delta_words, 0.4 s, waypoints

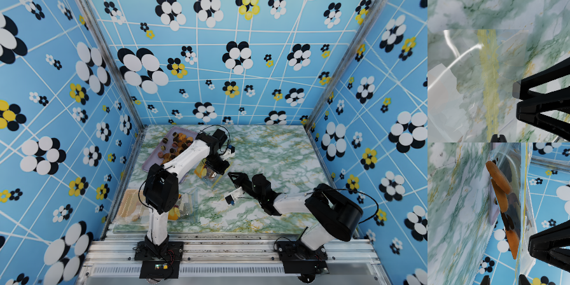R 82 771 421, -67 28 69, -35 -94 4, 23. L 37 751 425, 34 94 -7, 67 -29 -68, 2. Camera 886, 0 77 63, 100 1 0

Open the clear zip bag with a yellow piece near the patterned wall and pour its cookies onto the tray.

R left 4 up 10 away 5 tipaway 1 tipleft 1 close 1 L right 3 up 1 near 3 cw 1 tipright 1 close 2
